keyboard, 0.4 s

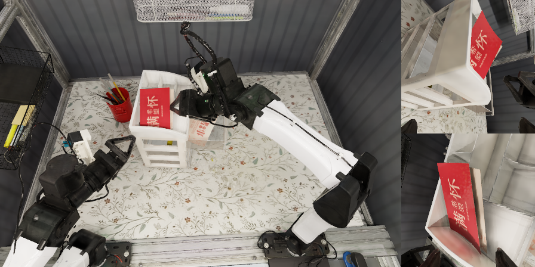R -54 549 423, -71 61 35, 70 67 27, 48. L -203 585 316, 45 30 84, 52 -86 3, 96. Camera 851, 0 85 53, 100 0 0

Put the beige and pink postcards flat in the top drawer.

R> a9 f6 w2 l1
